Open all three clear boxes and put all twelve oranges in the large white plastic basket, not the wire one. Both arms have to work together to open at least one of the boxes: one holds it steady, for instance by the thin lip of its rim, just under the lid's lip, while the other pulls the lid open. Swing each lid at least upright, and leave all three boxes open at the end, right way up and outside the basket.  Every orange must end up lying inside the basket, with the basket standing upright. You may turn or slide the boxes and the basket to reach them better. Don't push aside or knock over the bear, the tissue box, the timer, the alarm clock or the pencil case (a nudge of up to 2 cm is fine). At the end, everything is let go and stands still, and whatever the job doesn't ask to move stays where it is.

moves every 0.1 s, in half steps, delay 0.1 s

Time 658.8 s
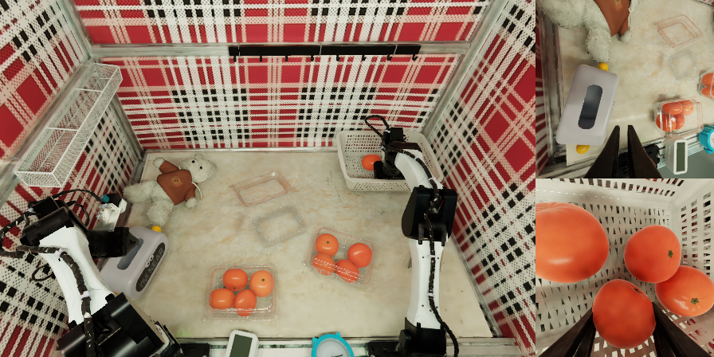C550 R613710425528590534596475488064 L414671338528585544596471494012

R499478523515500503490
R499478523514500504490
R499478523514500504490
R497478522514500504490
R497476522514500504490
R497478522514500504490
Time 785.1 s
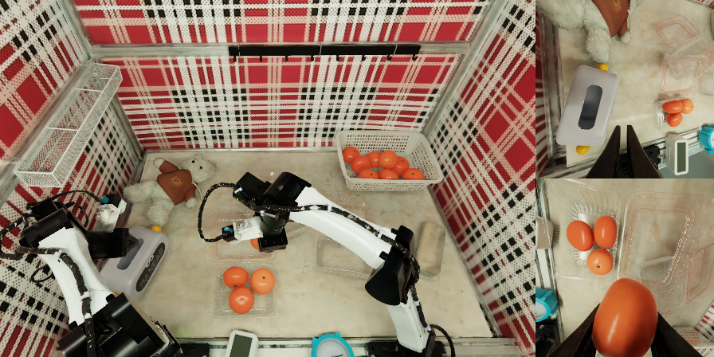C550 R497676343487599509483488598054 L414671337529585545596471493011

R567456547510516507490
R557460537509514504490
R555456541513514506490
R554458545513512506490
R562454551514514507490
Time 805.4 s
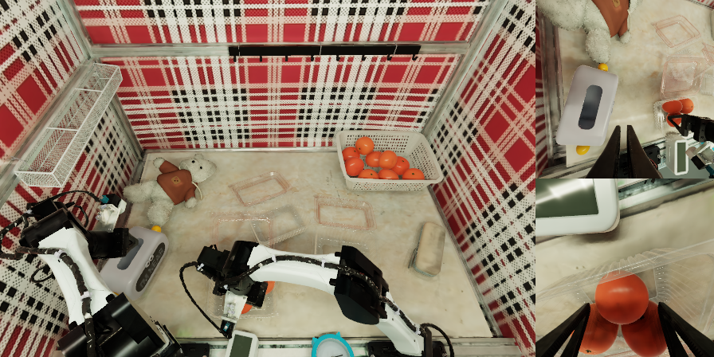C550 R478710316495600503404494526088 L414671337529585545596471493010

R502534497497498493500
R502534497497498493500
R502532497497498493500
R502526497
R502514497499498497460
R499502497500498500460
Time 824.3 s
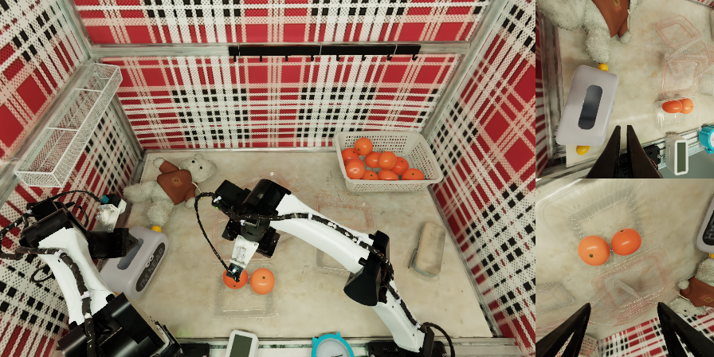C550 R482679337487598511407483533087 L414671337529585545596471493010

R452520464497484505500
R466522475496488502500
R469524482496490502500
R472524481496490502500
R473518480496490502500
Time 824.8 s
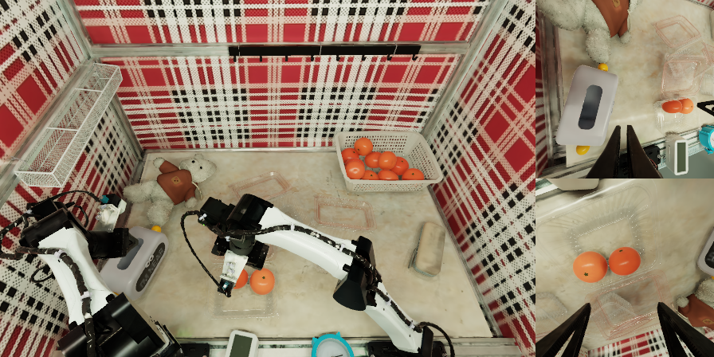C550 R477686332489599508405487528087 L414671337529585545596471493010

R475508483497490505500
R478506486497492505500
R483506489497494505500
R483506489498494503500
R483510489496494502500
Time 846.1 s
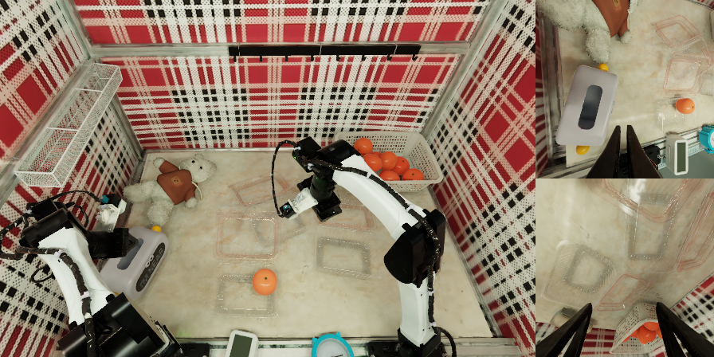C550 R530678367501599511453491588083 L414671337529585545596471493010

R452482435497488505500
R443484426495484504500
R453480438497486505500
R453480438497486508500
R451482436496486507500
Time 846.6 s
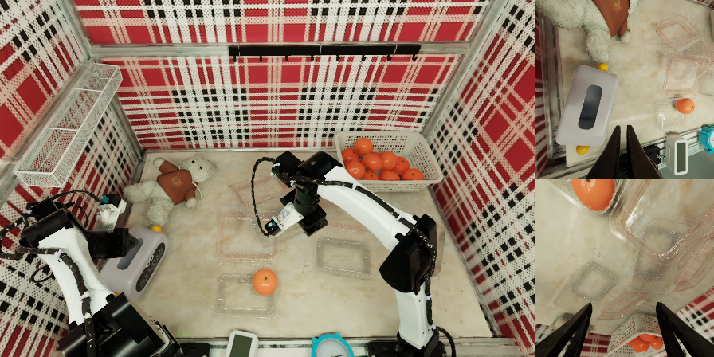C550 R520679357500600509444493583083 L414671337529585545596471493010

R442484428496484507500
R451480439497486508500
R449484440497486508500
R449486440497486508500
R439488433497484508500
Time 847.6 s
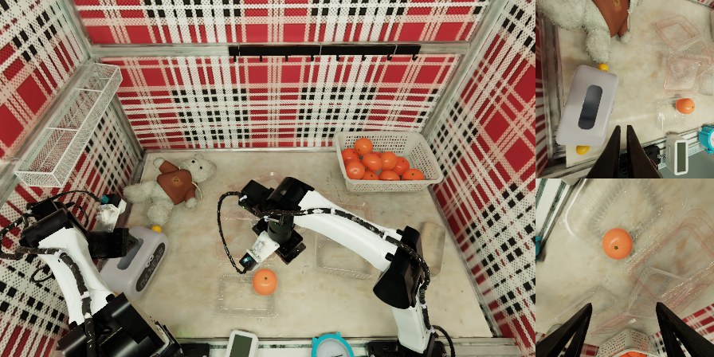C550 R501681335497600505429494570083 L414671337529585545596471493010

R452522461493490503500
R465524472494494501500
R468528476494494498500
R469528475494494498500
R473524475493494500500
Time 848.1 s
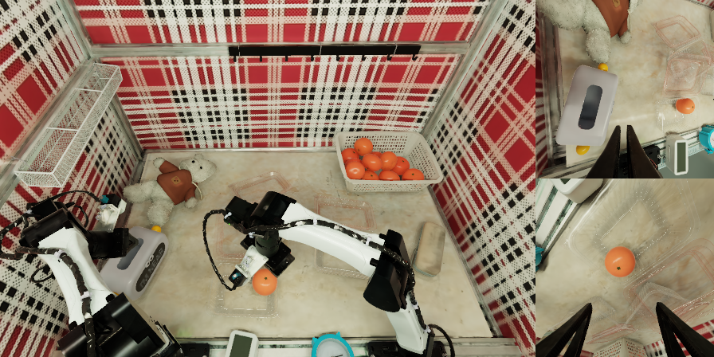C550 R495687330500600502426499567083 L414671337529585545596471493010

R477512480494496501500
R481508485496496502500
R484512485494496501500
R486514486494496501500
R487516484494496498500
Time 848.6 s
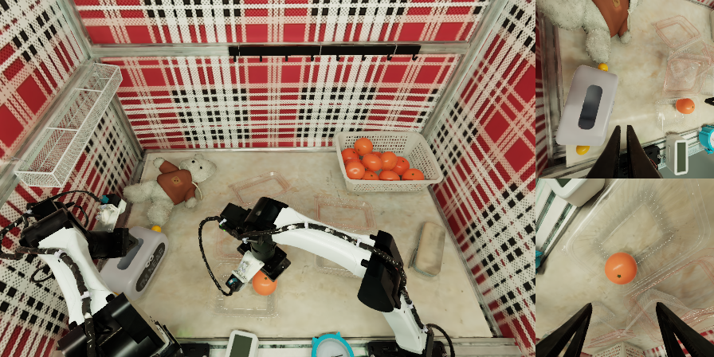C550 R494690329501600501425500566083 L414671337529585545596471493010

R488520482494496498500
R489516483494496498500
R489510483496496499500
R491506485
R493506486
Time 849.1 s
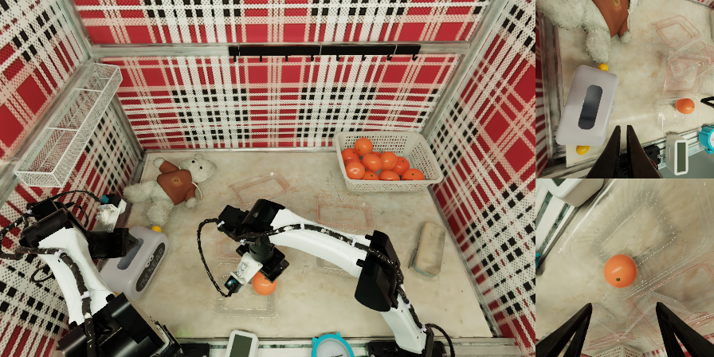C550 R493692329502600501425501566083 L414671337529585545596471493010

R493506486
R493506486
R493504486
R495502489
R498500496
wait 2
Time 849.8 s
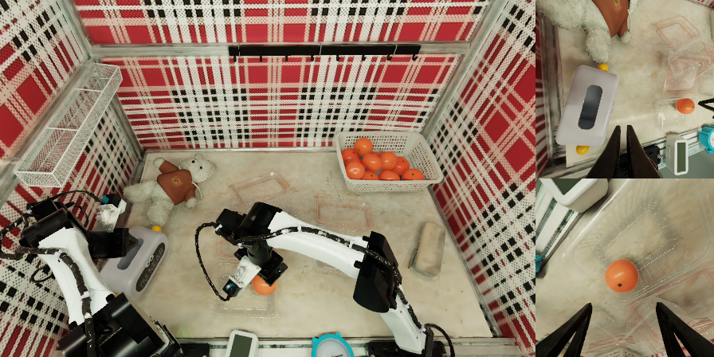C550 R492693327502600499424503565083 L414671337529585545596471493010

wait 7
R503512502500504500500
R504526501500508500500
R510552499500514500500
R511566498502520501500
R503544502504516505500
R493526507507514512500
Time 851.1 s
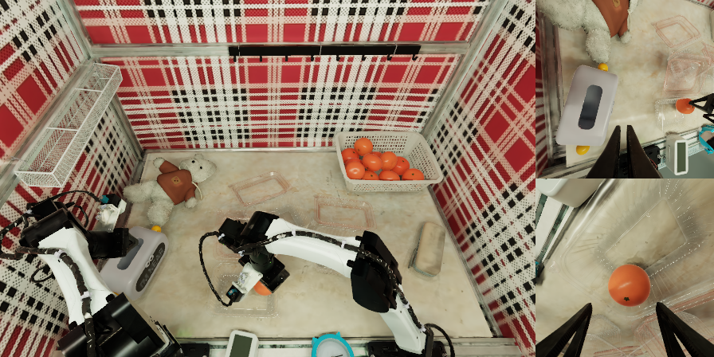C550 R496705325508600496428509569083 L414671337529585545596471493010

R487518508507510514500
R494512506505508511500
R491512506505506511500
R491508506505504511500
R497512505504502508500
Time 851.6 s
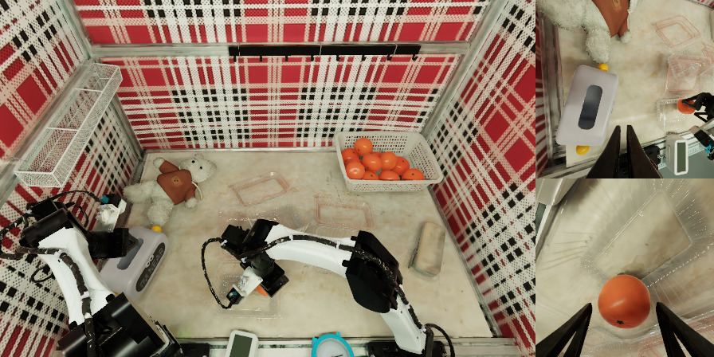C550 R494710326505600497431505572083 L414671337529585545596471493010

R499510502503502507500
R498502503503502507500
R498502503503502507500
R501504503504502505500
R502508501
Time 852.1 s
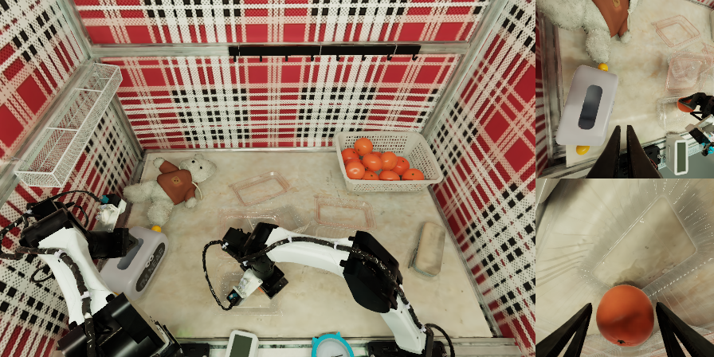C550 R494713326503600498431504572083 L414671337529585545596471493010

R502508501
hold
hold
R503496502
R503496502
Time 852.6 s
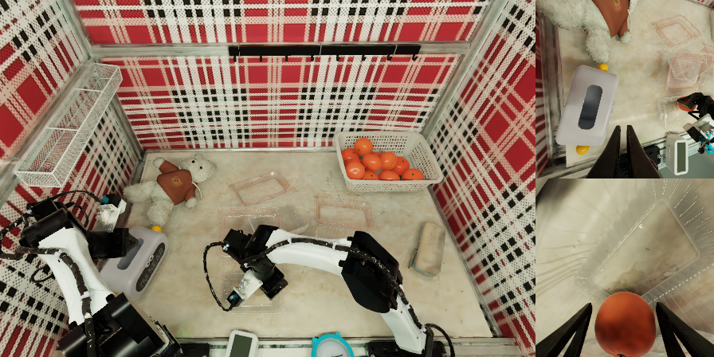C550 R494715326503600498431503572083 L414671337529585545596471493010

R503494502
R501490503
R498488503
R498488503
R499490502502500501460
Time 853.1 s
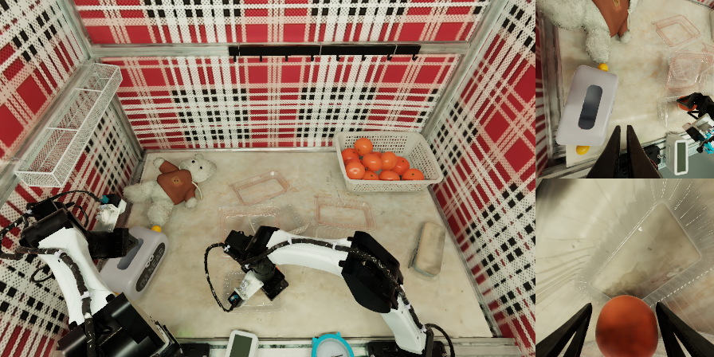C550 R495715326502600498431503573083 L414671337529585545596471493010

R501494503500500500460
R502498501500500500476
R502498501500500500482
R502498501500500500482
R502498501500500500482
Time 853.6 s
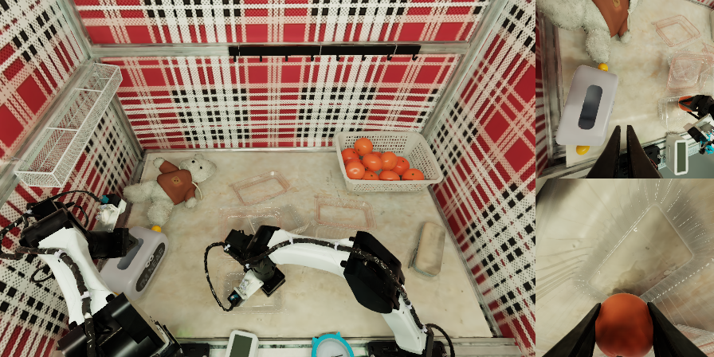C550 R494714326502600499431502573060 L414671337529585545596471493010

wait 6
R498478496
R494456494
R486412488
R479376484
R486360481
R497362472500502500490
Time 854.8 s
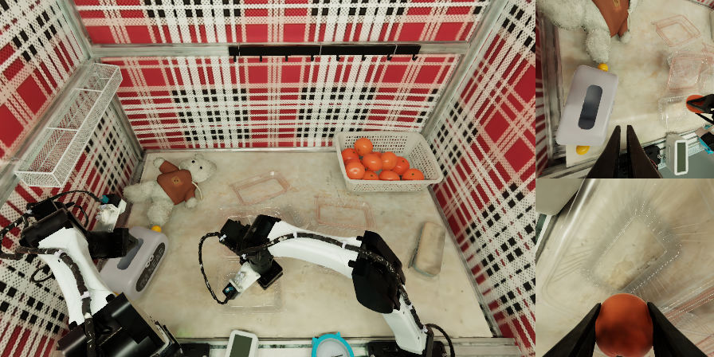C550 R491701327499600500432499573059 L414671337529585545596471493010

R542390494499512497490
R579414521501522496490
R596444539501528496490
R593468554502530497490
R583488552502530494490
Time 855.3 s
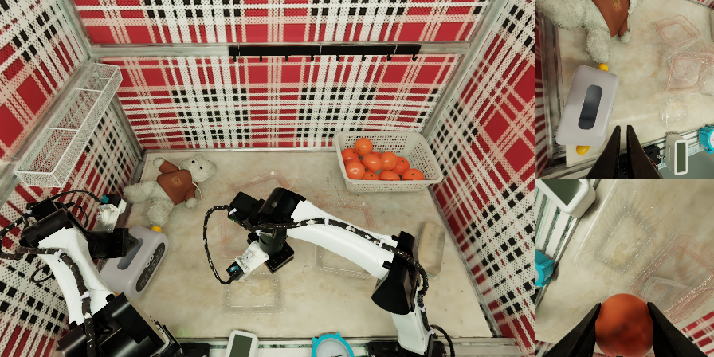C550 R502678333494600504442493581059 L414671337529585545596471493010

R548502532501518496490
R543504533502518497490
R548502539503520499490
R558496550504524501490
R542494545505520503490
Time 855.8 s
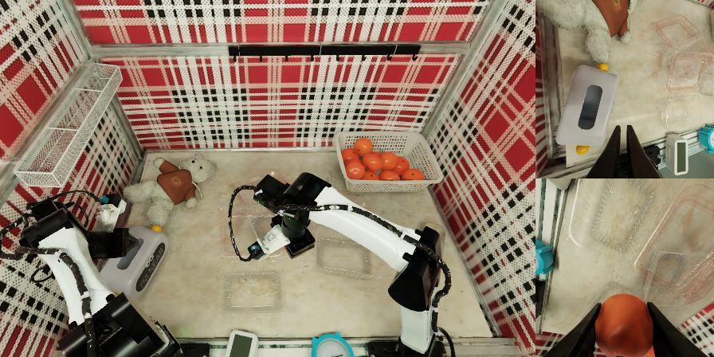C550 R515677341498600505454494589059 L414671337529585545596471493010

R540494545508520503490
R540496548509520504490
R551496557509522504490
R539496550508518506490
R538496551509518504490
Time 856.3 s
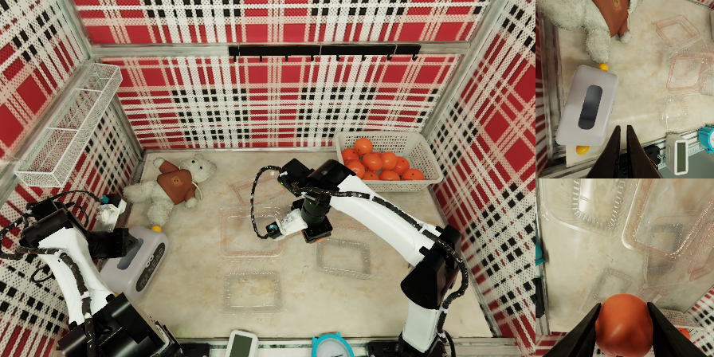C550 R525674349497600509467490594059 L414671337529585545596471493010

R540498553511518505490
R550498559511520505490
R537498549509516504490
R538496551511516505490
R539496554513516506490
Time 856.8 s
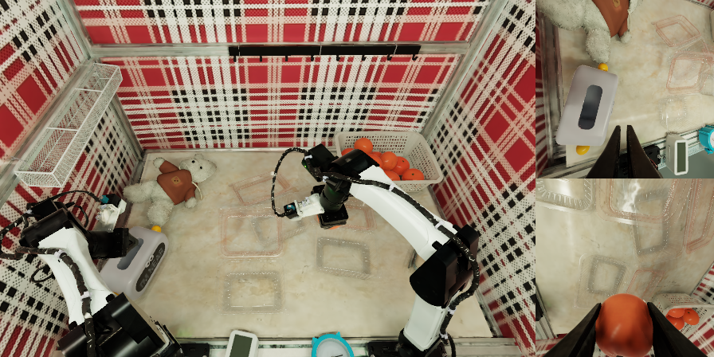C550 R537673359497599515483485597059 L414671337529585545596471493010

R549494564513520506490
R540494553511514505490
R539494554513514506490
R539494557516514505490
R549492564516518505490
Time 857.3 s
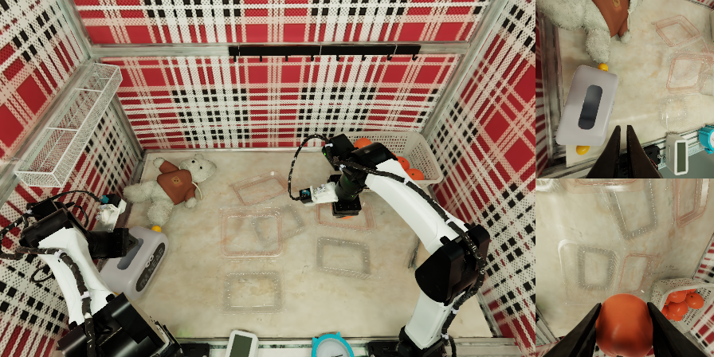C550 R547671367498598519495480598059 L414671337529585545596471493010

R539494554513514506490
R540496555514514504490
R541494561516514505490
R552494570517518507490
R540496560513514506490
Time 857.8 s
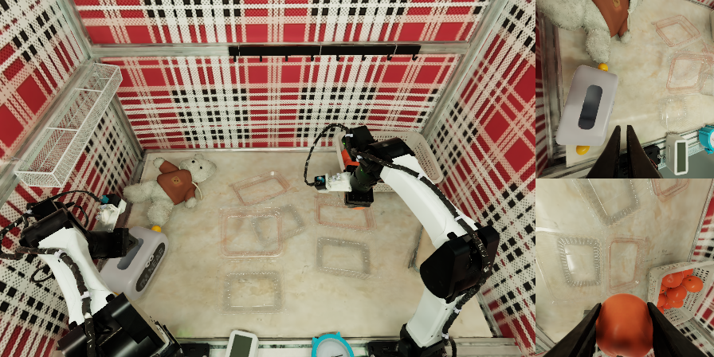C550 R558670375498597526508475596059 L414671337529585545596471493010

R539496561514512507490
R538496566516512508490
R548498577518516509490
R534502568514512507490
R535506571514512507490
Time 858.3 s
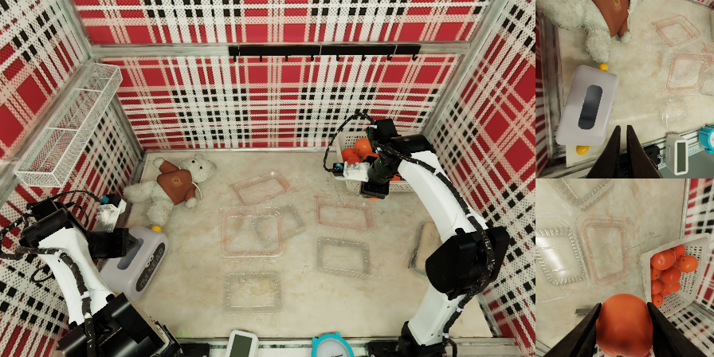C550 R573668384500594533524467591059 L414671337529585545596471493010

R537512575513514509490
R549514582515516510490
R539512571513514509490
R541512572513514509490
R541512575515514510490
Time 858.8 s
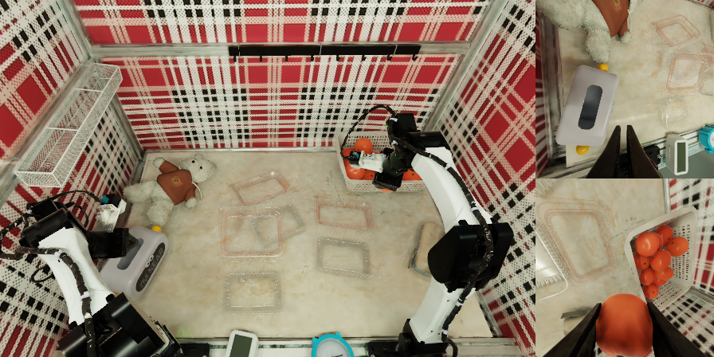C550 R584668392502592538534463586059 L414671337529585545596471493010

R549514585518518512490
R539516571515514510490
R543516574515514510490
R545514577517516511490
R555514587521518512490
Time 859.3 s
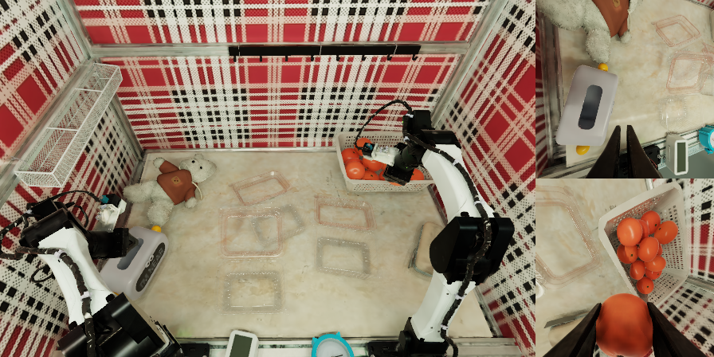C550 R594669399503590543544460581059 L414671337529585545596471493010

R544516572518516509490
R544520575518516509490
R545518580519516510490
R558520591521520512490
R546520576518516509490
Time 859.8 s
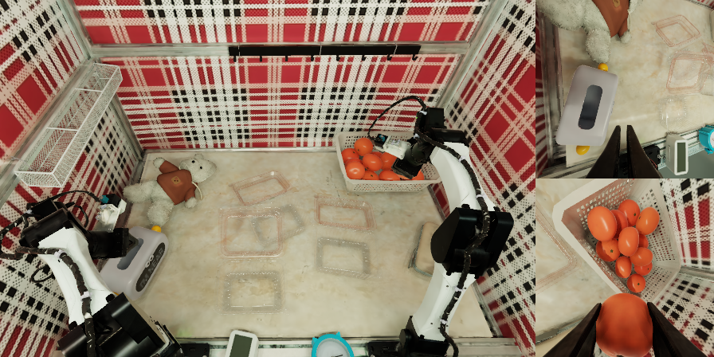C550 R605670408506587549554456571059 L414671337529585545596471493010

R549522575518518509490
R548524580521518509490
R558524591525522509490
R545526577521518509490
R548532577521520509490
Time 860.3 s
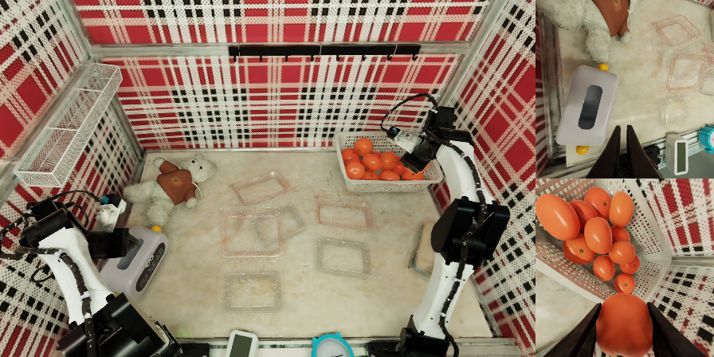C550 R618674418510583555566453559059 L414671337529585545596471493010

R548532584523520508490
R555534594528524509490
R546532579522520507490
R547542574521520509490
R546548576522520507490
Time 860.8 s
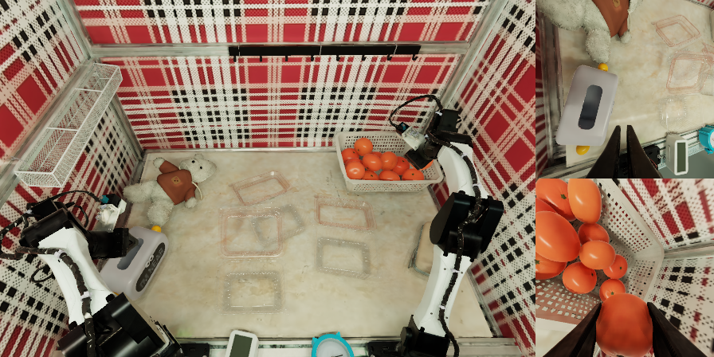C550 R626680426514579559575452546059 L414671337529585545596471493010

R549556582522522507490
R540552570518518505490
R534554558514516504490
R529550548512512503490
R527546546513510502490
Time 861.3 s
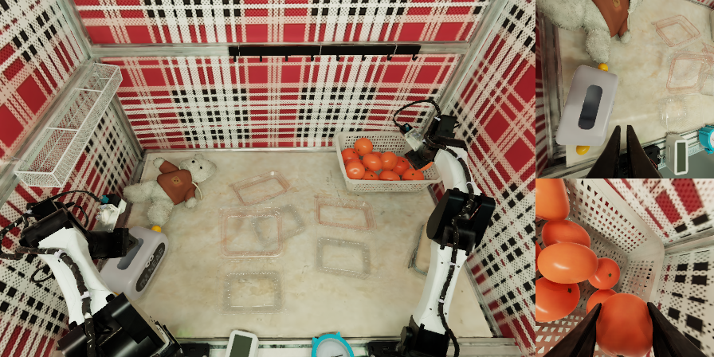C550 R632688433517577562580453537059 L414671337529585545596471493010

R526546544512510503490
R522546539511508502490
R519538537509506501490
R514534533510504499490
R513534530507504500490
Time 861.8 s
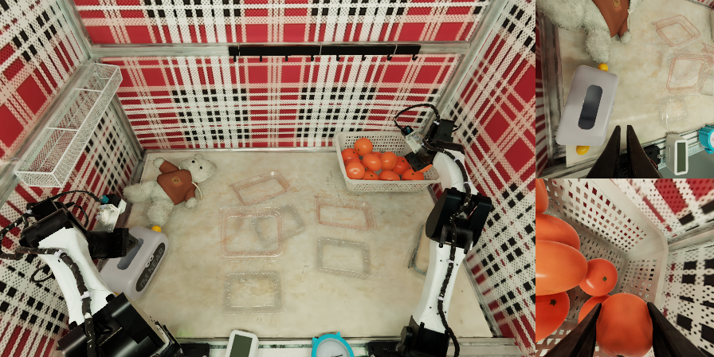C550 R635693435518576562582454533059 L414671337529585545596471493010

R513538528507504500490
R514546526504504501490
R515548524
R513546523
R509542523
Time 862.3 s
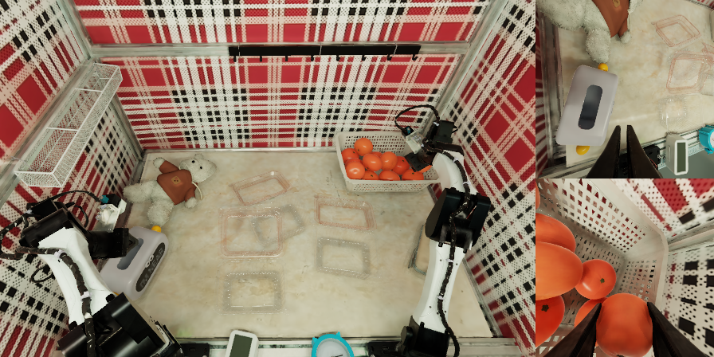C550 R636694437519576563582453532059 L414671337529585545596471493010

R507538522
R507540522
R508540520
R508540520
R506534516
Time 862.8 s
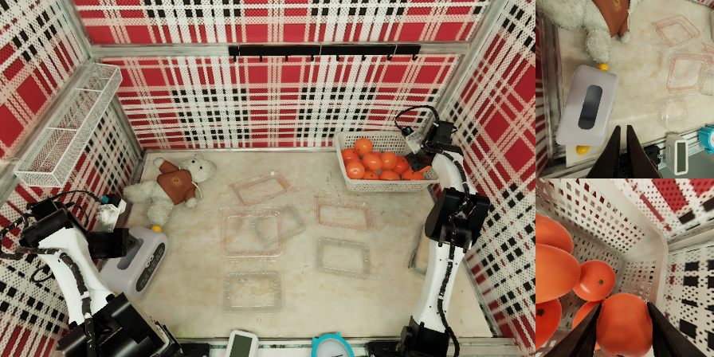C550 R636695438519575564582453531059 L414671337529585545596471493010

R503526509
R502520501
R501516498
R499514494
R500514493
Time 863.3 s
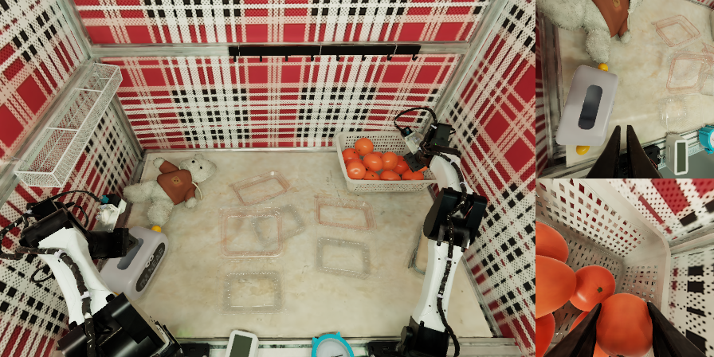C550 R637697440519573566583452530058 L414671337529585545596471493010

R500514493494500501490
R498514492494500501490
R500512493
R500512493
R498512492
R500512493
R500512493
R500512493
R499510494
R501508496497500501522
R501508496497500501522
R501508496497500501517
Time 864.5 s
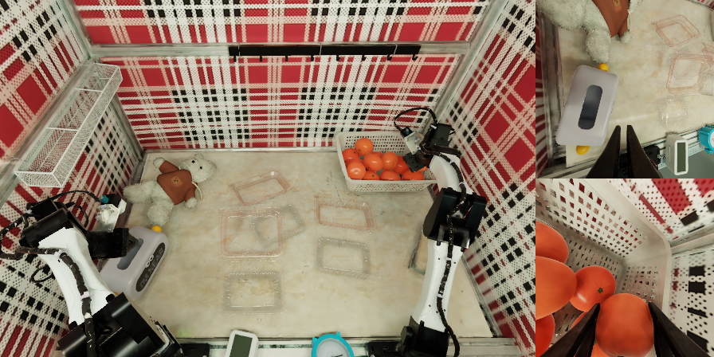C550 R637699439519575564583453530070 L414671337529585545596471493010

R498484506
R495468511508498498500
R496466514511498498500
R494452506511498498500
R491438499511498498500
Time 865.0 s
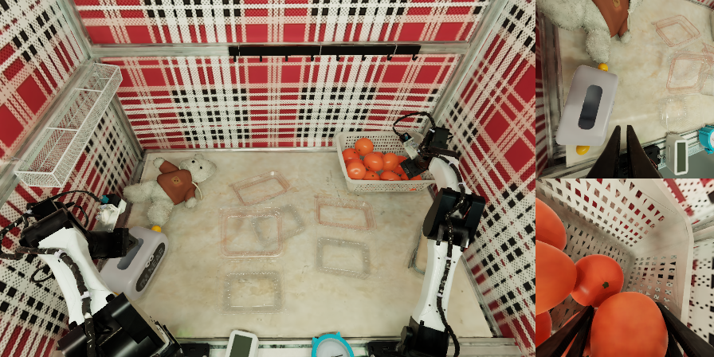C550 R638704437519578560584455532079 L414671337529585545596471493010

R486412496511498498500
R481386497514500497500
R468354486519504503500
R459326478523512508500
R461344486523510508500
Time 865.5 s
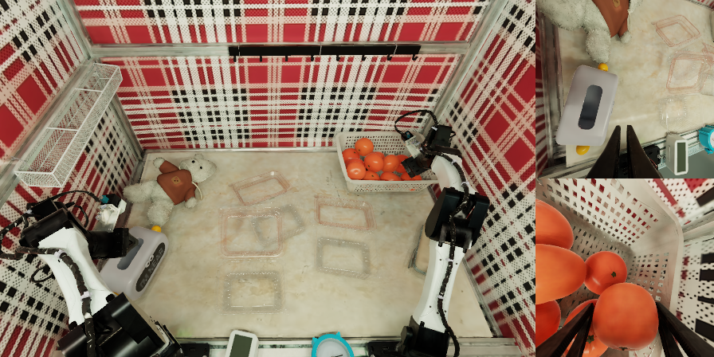C550 R636695433519578560585457529079 L414671337529585545596471493010

R451354472523516515500
R445380452517522525500
R443398434513526530500
R444394436516526530500
R449396447518524527500
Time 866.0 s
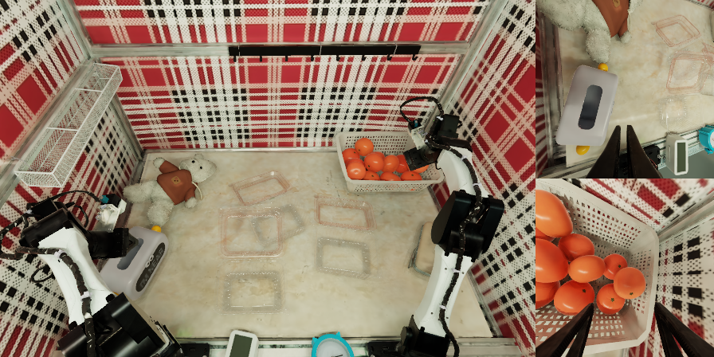C550 R629681425517577561592465518079 L414671337529585545596471493010

R447392450521522526500
R444390446523522527500
R450404453521518523500
R457410464521514519500
R469430485518510512500
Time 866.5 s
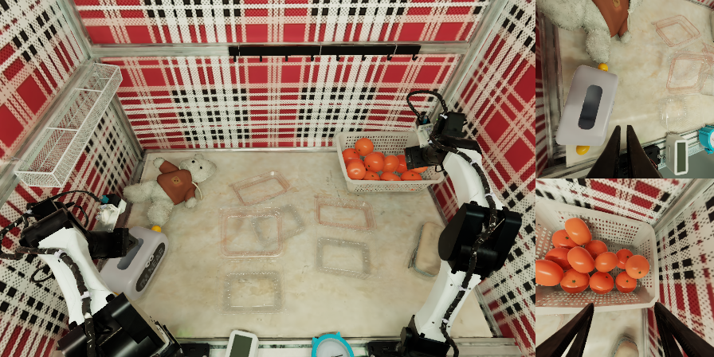C550 R621668413516576563598479501079 L414671337529585545596471493010

R477450495513504509500
R483458501513502506500
R484458502512500503500
R484458502513498502500
R484456502513498502500
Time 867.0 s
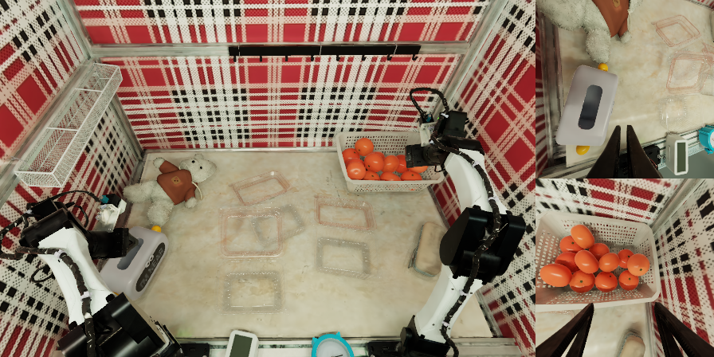C550 R620667411515576563598482498079 L414671337529585545596471493010

R486458503513498502500
R489460505512498500500
R496474507510498499500
R500488507
R503494507
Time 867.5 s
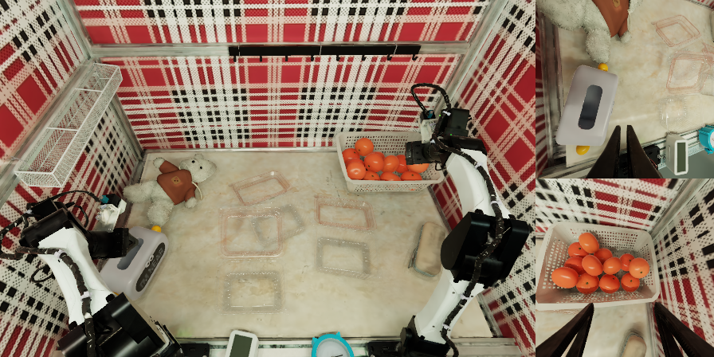C550 R618662411514573567599483498079 L414671337529585545596471493010

R502500504
hold
hold
hold
hold
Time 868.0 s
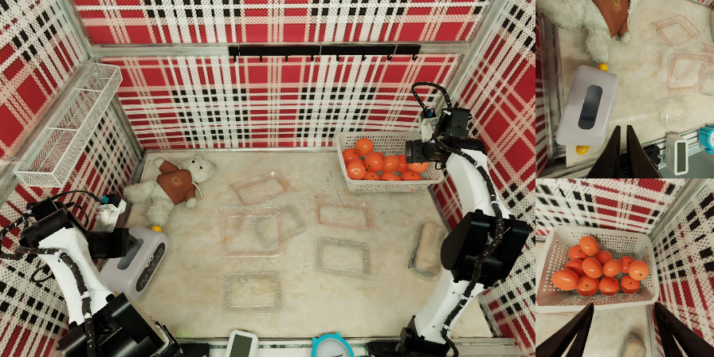C550 R618661412514572568598483498079 L414671337529585545596471493010

hold
hold
hold
hold
hold
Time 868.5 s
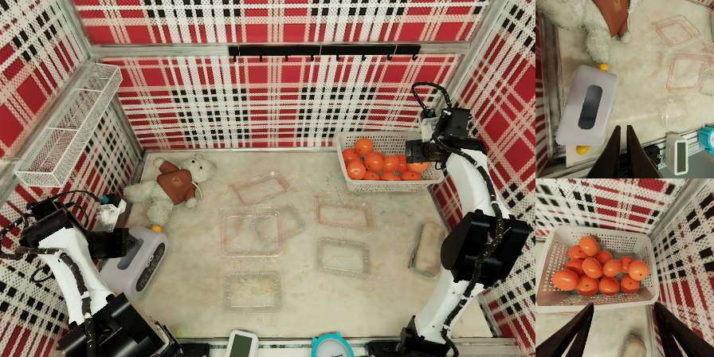C550 R618661412514572568598483498079 L414671337529585545596471493010

hold
hold
hold
hold
hold
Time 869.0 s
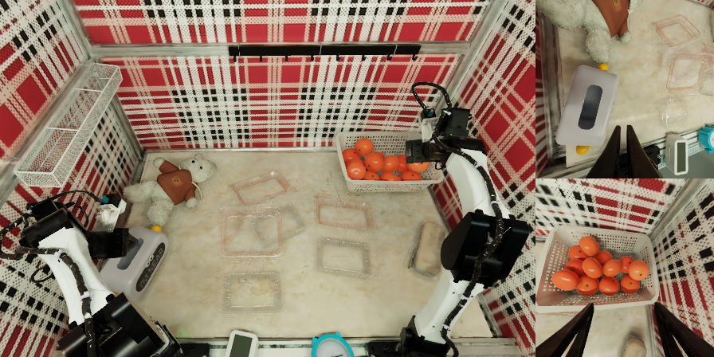C550 R618661412514572568598483498079 L414671337529585545596471493010

done
